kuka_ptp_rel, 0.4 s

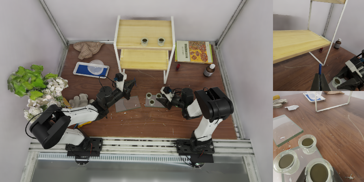R joints 13 103 16 59 -45 -20, 284 -122 34, 44 82 -36, 87 -48 -2, 34. L joints -41 79 24 50 5 -10, 296 33 193, 70 -71 -8, -69 -70 19, 2. Camera -146 -8 949, 46 3 -89, 2 -100 -2

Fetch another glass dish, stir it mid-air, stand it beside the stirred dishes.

R: PTP_REL {A1 0.01, A2 2.05, A3 -0.12, A4 2.13, A5 0.02, A6 0.07}
R: GRIP(23.2)
L: PTP_REL {A1 6.54, A2 -4.23, A3 -3.74, A4 -3.06, A5 0.79, A6 -2.06}
L: GRIP(0.0)
